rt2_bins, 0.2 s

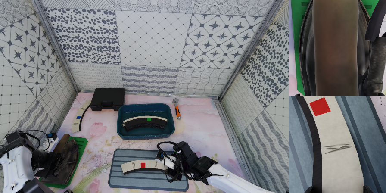R 187 -106 57, 22 47 -86, 94 -34 5, 55. L 168 449 112, 23 -2 -97, -3 -100 1, 78. Camera -55 14 820, 69 1 -72, 4 -100 2

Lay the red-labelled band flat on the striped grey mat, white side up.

0 128 124 121 128 132 126 136 128 128 128 128 128 128 42
